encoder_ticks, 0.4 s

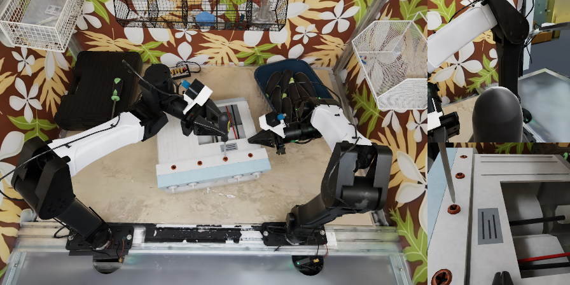R joints -5 90 61 -74 -67 -106, 245 -171 180, -2 93 -37, 100 3 3, 0. L joints -40 95 71 27 81 -1, 194 -75 336, -51 -86 0, -86 51 -2, 27. Camera -113 -36 834, 48 -2 -88, -2 -100 1
1988,3068,2742,1202,1281,838,0,1594,3126,2853,2359,2966,2032,27

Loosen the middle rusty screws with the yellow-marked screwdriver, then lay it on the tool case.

1987,3073,2726,1207,1327,837,0,1596,3159,2840,2405,3007,2007,0
